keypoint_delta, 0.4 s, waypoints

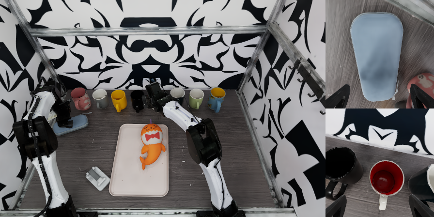R -41 761 676, -13 64 75, 97 -7 23, 93. L -503 826 581, -4 99 13, -37 -13 92, 93. Camera 897, 0 78 62, 100 0 0

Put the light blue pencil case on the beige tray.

R497495449486536434468518498 L494535506498504496504498488
